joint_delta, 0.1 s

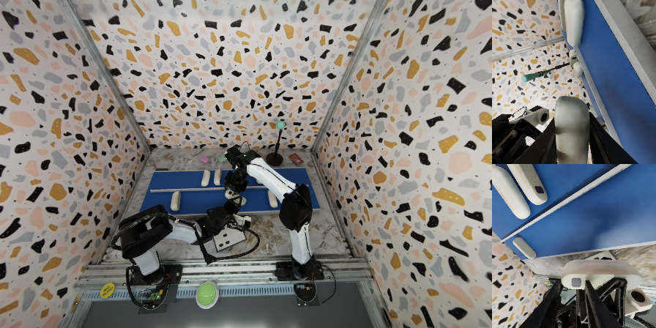R joints 38 117 111 -74 -19 62, 304 1 170, -4 37 -93, -39 -86 -33, 33. L joints -60 100 34 52 -26 99, 282 -38 122, 81 -54 -22, -3 35 -94, 36. Camera -139 -40 873, 66 -4 -75, -3 -100 3

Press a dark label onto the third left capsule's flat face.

R485494552433497484501 L500498502481496496483
